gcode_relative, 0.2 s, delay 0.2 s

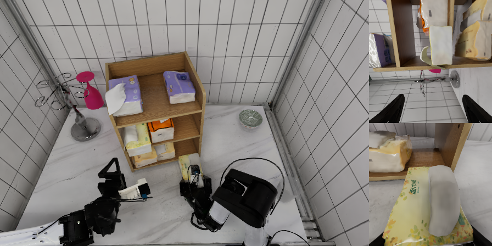R 289 -106 26, 89 13 -44, 15 -99 -1, 82. L 227 155 228, 100 0 -8, -8 2 -100, 92. Camera -123 -68 882, 64 0 -76, -1 -100 -1

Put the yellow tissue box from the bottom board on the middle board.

T1 G91 G1 X-4.8 Y-4.4 Z-0.3 A-0.3 B0.5 C-0.3 S68.3
T2 G91 G1 X0.0 Y0.0 Z0.0 A0.0 B0.0 C0.0 S92.7
